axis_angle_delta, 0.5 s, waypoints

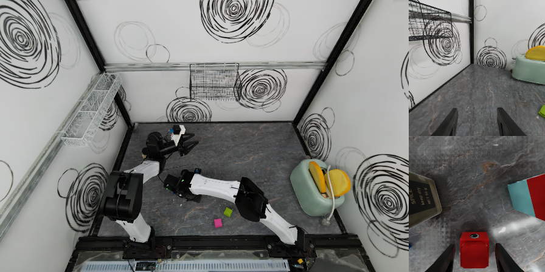R 228 114 25, 29 -11 -95, -31 -95 1, 49. L 406 110 245, 40 -91 -1, -91 -40 2, 49. Camera -125 65 894, 65 0 -76, -1 -100 0

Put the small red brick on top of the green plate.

right position: -0.1 0.0 -0.9; rotation: 0.21 0.27 0.94 0.5; gripper: 4.8
left position: 0.0 0.0 0.0; rotation: -0.16 0.36 -0.92 0.1; gripper: 4.9
